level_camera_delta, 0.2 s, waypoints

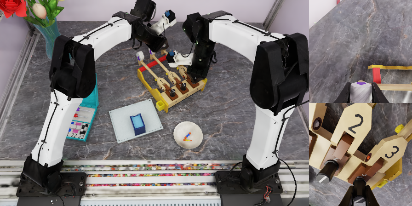R 161 620 474, 1 100 0, 36 0 93, 16. L 44 612 642, 56 73 38, 56 0 -83, 29. Camera 709, 1 86 51, 100 -1 0

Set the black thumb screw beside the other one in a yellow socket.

R496496498499437501493 L500500500500500500493
